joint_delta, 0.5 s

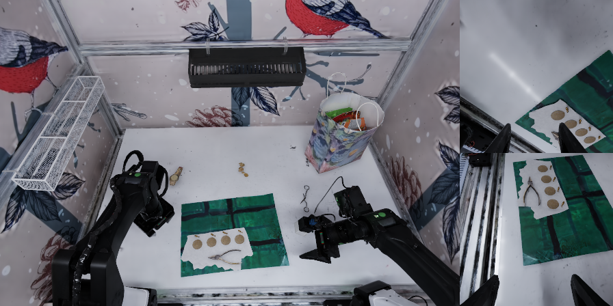R joints 15 59 39 -51 -41 -63, 161 -145 129, 5 71 -70, 100 -7 0, 75. L joints -4 80 61 -71 2 -55, 225 281 115, -1 -1 -100, 77 -64 0, 49. Camera -123 64 886, 64 0 -77, -2 -100 -1

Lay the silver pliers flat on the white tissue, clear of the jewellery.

R491487503469487482501 L500500500500500500501
